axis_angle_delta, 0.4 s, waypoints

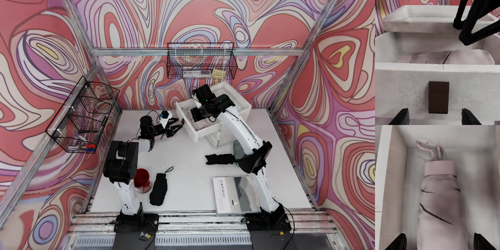R 463 2 256, 57 21 -80, 42 -91 5, 63. L 451 115 195, 44 -89 -6, -90 -44 1, 48. Camera -131 68 882, 64 0 -77, -1 -100 0

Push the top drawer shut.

right position: -6.1 -2.6 4.3; rotation: 0.39 -0.91 -0.13 2.7; gripper: 7.6
left position: 2.0 -3.6 -1.3; rotation: -0.47 0.70 0.54 1.7; gripper: 4.8
